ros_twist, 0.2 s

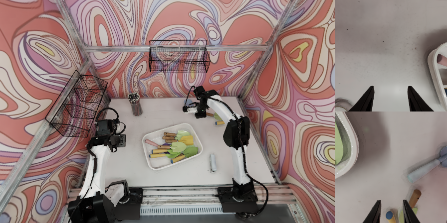R 463 -143 118, 19 6 -98, 98 -7 19, 33. L 257 340 163, 48 2 -88, 4 -100 0, 50. Camera -122 64 892, 63 0 -78, -1 -100 -1

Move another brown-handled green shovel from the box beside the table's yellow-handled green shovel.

right_twist: {linear: {x: -0.182, y: 0.221, z: -0.004}, angular: {x: 0.02, y: 0.21, z: 0.08}}
right_gripper: {position: 0.032}
left_twist: {linear: {x: 0.000, y: 0.000, z: 0.000}, angular: {x: 0.00, y: 0.00, z: 0.00}}
left_gripper: {position: 0.050}
